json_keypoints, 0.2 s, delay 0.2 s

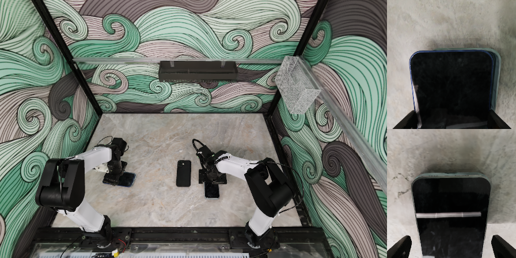R 246 -144 30, 12 0 -99, -2 -100 0, 86. L 263 329 33, 1 23 -97, 99 -15 -3, 71. Camera -137 -51 883, 65 0 -76, 0 -100 0
{"right": {"points": [231.9, -143.7, 149.6, 247.0, -91.4, 30.3, 245.1, -197.0, 30.6]}, "left": {"points": [261.4, 300.7, 149.8, 307.6, 321.8, 31.9, 217.9, 335.7, 34.2]}}

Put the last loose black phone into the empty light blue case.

{"right": {"points": [231.9, -143.7, 149.5, 246.8, -90.9, 30.2, 245.0, -197.5, 30.4]}, "left": {"points": [268.6, 301.5, 149.2, 310.9, 320.2, 32.1, 235.8, 332.6, 31.7]}}
